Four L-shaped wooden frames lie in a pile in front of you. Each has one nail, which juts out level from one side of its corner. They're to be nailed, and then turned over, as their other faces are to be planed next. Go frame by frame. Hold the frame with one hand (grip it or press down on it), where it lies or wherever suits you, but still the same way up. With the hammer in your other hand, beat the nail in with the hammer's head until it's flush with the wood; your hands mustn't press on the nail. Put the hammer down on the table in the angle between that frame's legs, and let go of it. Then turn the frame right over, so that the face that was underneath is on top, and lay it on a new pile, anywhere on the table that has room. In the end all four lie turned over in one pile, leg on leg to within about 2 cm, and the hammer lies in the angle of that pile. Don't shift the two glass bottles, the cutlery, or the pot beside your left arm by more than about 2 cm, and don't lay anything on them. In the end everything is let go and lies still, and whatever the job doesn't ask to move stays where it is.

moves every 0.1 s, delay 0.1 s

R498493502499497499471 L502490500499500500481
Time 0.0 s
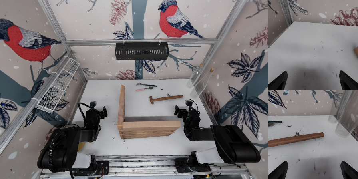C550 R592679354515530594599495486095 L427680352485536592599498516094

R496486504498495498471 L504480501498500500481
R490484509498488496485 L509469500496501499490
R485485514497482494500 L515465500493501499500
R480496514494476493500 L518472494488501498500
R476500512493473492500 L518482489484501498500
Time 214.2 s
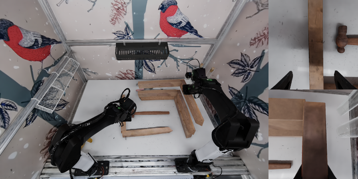C550 R592652370506585552600492502030 L475677331490592538599507508076

hold
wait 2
R501512494503500502490 L500508505501499499500
R501523488506499503490 L501517510
R501534488505499503490 L500526510501498499500
R500531492505499502490 L501529508
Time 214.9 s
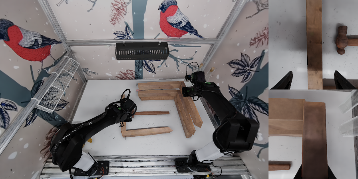C550 R592661365504586551600494502030 L476682332490592538599507507076

R499516505508499501490 L500526507502499498500
R498505509510499501490 L501523508503499497500
R498503508508499501490 L501518508503499497500
R498502507506499501490 L501514508503499497500
R498501506505499501490 L501509508502499498460
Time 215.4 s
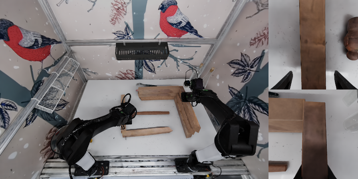C550 R592666365504584554600494501030 L476693332490592538599507507076

R498501505504499501490 L500505507502499498460
R498502502 L499502506501499498460
R498504500 L499500504501499498463
R499503499 L500499504501499498466
L500499504501499498466
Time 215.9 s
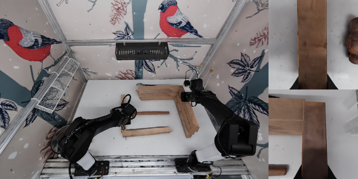C550 R592667366504583556600495502030 L476694333490592539599507508034

L500498504501499498466
R500499500 L500498504
R500503500 L500498504
R501507499 L500498504
R501509499 L500498503
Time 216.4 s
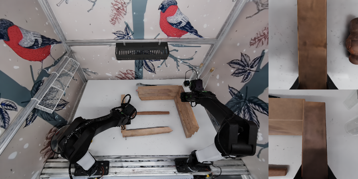C550 R592667367503582557600495502030 L476694333491592539599507508034

R501512499 L501498502
R501512499499500499523 L501498501
R501511499498500499522 L501498501
R501510499498500499520 L501498501
R504517490492500497500 L501498501
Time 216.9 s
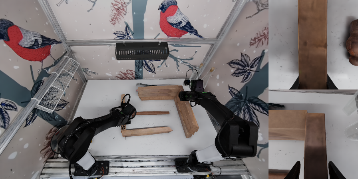C550 R591664370500576565600498503051 L476694333491592539599506509034

R506507485489501496500 L501498501
R507494483488501495500 L501499501
R506481482488499495500 L501499501
R504477479487496494500 L501499501
R503482474485494493500
